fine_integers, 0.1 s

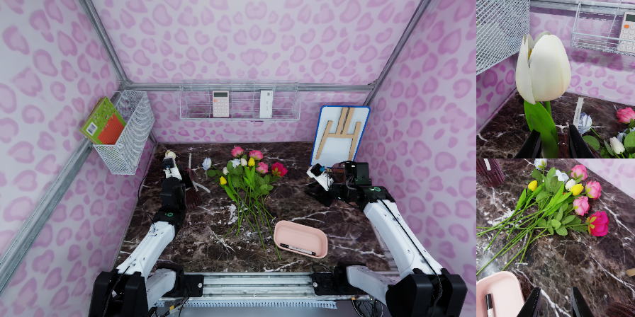R 289 -207 213, 48 58 -65, 76 -64 -1, 28. L 373 312 251, 97 21 -13, 22 -97 6, 27. Camera -103 68 885, 63 0 -77, -1 -100 -1
28867,-20710,21328,-23341,-10792,-10628,2794,37253,31210,25093,-22657,-3188,-20025,2670

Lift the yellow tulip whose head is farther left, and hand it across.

28861,-20717,21317,-23322,-10800,-10633,2754,37001,31153,25215,-22626,-3172,-20053,2718
